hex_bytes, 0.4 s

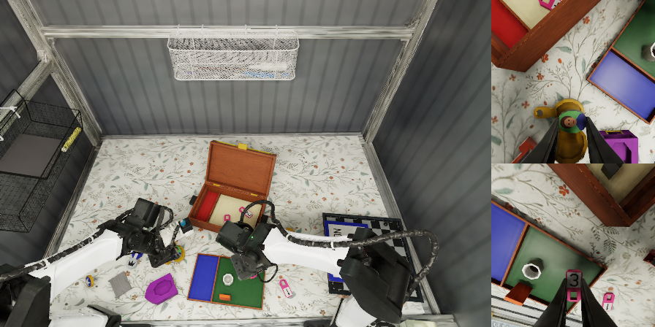R 9 833 295, -7 98 17, 91 0 41, 21. L -221 836 343, 37 91 19, 49 -2 -87, 39. Camera 882, 0 77 63, 100 0 0

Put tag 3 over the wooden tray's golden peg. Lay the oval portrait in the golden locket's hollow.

81F7D983580D85281EFFF7F280680A800800800FFF
